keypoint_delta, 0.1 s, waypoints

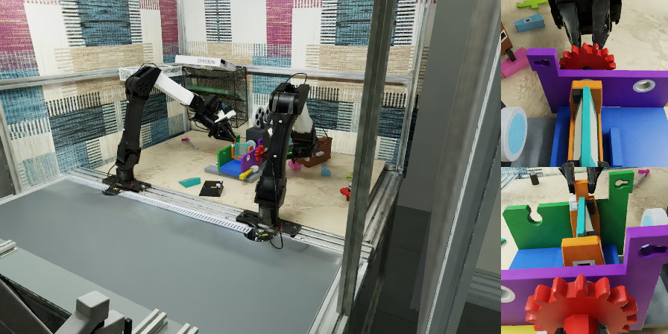R 60 483 1330, -85 26 46, 50 9 86, 20. L -73 440 1407, 78 45 -44, -49 1 -87, 14. Camera 576, 0 37 93, 100 0 0

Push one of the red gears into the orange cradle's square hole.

R500501501508500512494498488 L500500500507500512493500489
